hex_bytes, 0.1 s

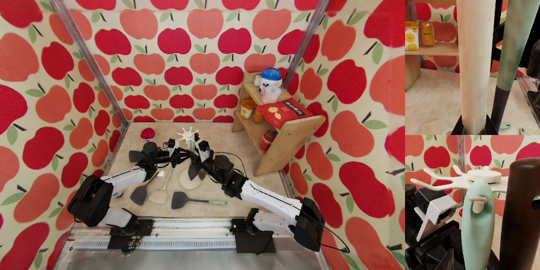R -46 572 387, -70 2 71, 71 5 70, 31. L -63 641 408, 99 0 15, 15 -5 -99, 18. Camera 903, 0 77 64, 100 0 0

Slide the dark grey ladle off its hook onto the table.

7FA7FF7FF8017F6801AA4800800800800800800DB3
